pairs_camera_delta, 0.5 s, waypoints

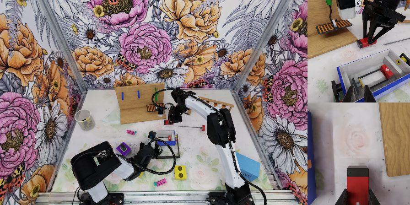R 102 117 1005, -37 61 70, -1 -75 66, 26. L 6 206 880, 35 -45 82, 93 29 -24, 14. Camera 880, 0 -65 -76

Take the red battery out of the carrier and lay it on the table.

R: position x=+0 y=+7 z=+12 rotation rx=+1.0 ry=+0.0 rz=+0.7 grip=+15 | L: position x=-63 y=+12 z=-20 rotation rx=-13.5 ry=-1.4 rz=+12.1 grip=+30
